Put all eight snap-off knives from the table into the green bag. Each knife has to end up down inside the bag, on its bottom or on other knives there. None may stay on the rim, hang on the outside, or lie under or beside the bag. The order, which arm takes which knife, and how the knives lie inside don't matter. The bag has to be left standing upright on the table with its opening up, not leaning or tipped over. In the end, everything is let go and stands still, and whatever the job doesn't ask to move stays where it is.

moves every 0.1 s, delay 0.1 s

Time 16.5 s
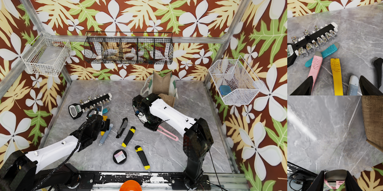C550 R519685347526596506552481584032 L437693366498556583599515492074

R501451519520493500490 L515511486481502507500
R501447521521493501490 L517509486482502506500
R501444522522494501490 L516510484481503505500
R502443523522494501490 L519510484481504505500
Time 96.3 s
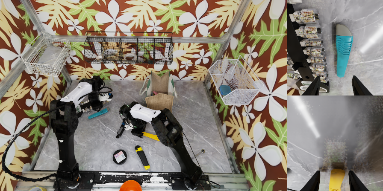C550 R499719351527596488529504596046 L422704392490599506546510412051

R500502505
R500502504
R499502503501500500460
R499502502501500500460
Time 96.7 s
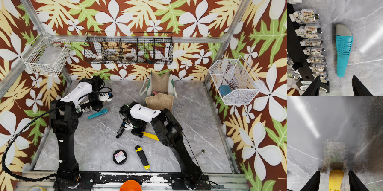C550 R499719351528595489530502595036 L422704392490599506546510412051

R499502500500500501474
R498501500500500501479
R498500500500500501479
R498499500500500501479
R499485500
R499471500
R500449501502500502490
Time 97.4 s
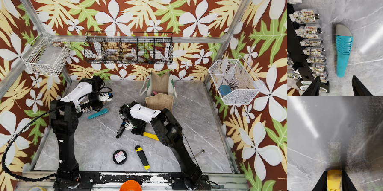C550 R499719352528596490530501595022 L422704392490599506546510412051

R503430500504501503490
R509417501509504506490
R510429499508504506490
R512426501512506508490
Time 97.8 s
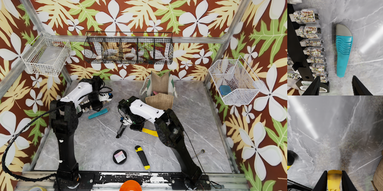C550 R497705354524597493531499595022 L422704392490599506546510412051

R515430506514509510490
R516427510517511512490
R516424514519514514490
R515423515520515516490
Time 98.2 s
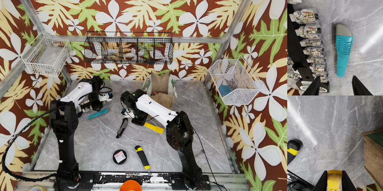C550 R500689356515599504539491591022 L422704392490599506546510412051

R514428515519516516490
R515432515517517516490
R515434516517517517490
R515434516517518518490
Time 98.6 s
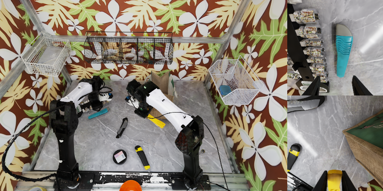C550 R503671362503598518555483582022 L422704392490599506546510412051

R515433514516517520490
R513432515516517521490
R512432514516517523490
R512433513515517523490
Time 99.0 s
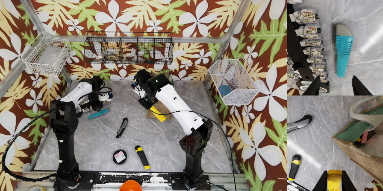C550 R507657369493595532571482568022 L422704392490599506546510412051

R511434513515516524490
R511432514515515525490
R511433515515515526490
R511433516516514526490
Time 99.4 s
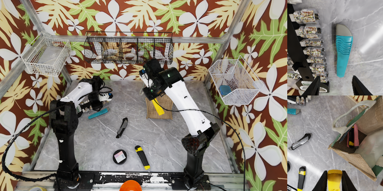C550 R511643376483588544584490554022 L422704392490599506546510412051

R510435518516513526490
R509436520516512527490
R508438525517512527490
R507443530517511526490
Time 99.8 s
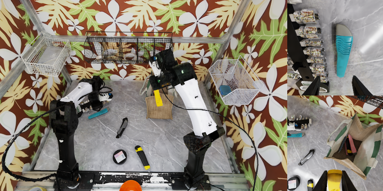C550 R515629382473578557592503540022 L422704392490599506546510412051

R505454536516510523490
R505461541515508521490
R505470544514507517490
R505474542514506513490
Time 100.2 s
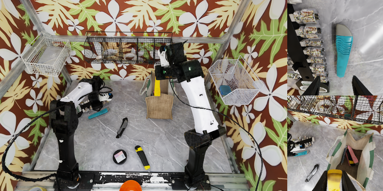C550 R519622393468567567594516529022 L422704392490599506546510412051

R502474530513504510490
R502477523512503507490
R503477519512502506490
R504479518511503505490
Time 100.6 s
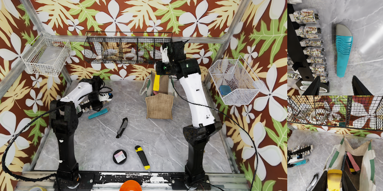C550 R521624403468563570595521524022 L422704392490599506546510412051

R505484518509503504490
R502486513508502503490
R503487511507501502490
R503485509507501502490
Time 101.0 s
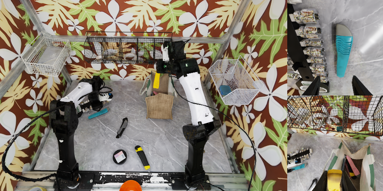C550 R522625407469562572595521523022 L422704392490599506546510412051

R504485509507502502490
R504486510507502502490
R505484509508502502490
R505482509508502502490
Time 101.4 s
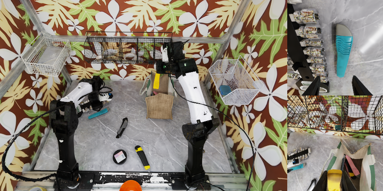C550 R522627408469563571595521522022 L422704392490599506546510412051

R505482507508501501490
R503482505508501501490
R503479504508501502490
R503478503508501502490
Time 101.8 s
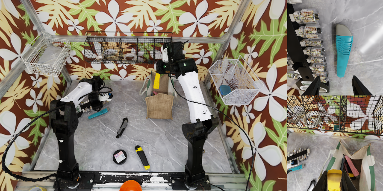C550 R523628410470563571595521521022 L422704392490599506546510412051

R503478503508501502490
R503478503508501502490
R502479502508501502490
R502481501507501502490
R502485499505500501490
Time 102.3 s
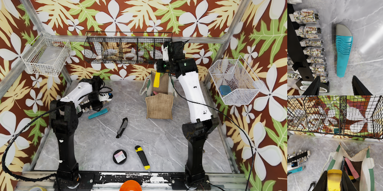C550 R523627411470561574595521522022 L422704392490599506546510412051

R502488496503500501490
R502491495
R501491494
R501493495
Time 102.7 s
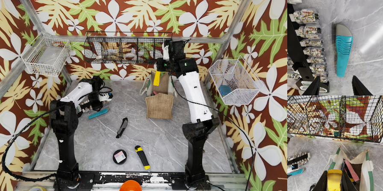C550 R523625412470559575595521522022 L422704392490599506546510412051

R500497497
hold
R499504501
R499504501
